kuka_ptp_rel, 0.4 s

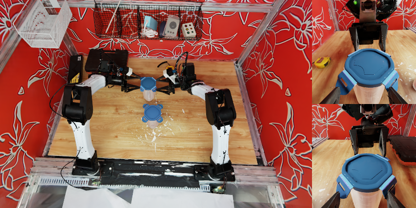R joints 17 127 85 6 -74 -33, 434 -10 136, -5 99 -16, 100 5 -2, 65. L joints -6 123 86 -19 76 57, 442 106 141, 5 -98 -20, -100 -5 -4, 64. Camera -112 -10 908, 48 1 -88, 4 -100 1

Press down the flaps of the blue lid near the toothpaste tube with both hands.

R: PTP_REL {A1 0.01, A2 0.30, A3 -0.41, A4 1.32, A5 -0.24, A6 0.74}
R: GRIP(62.6)
L: PTP_REL {A1 0.01, A2 0.13, A3 -0.12, A4 0.34, A5 -0.05, A6 0.12}
L: GRIP(62.5)
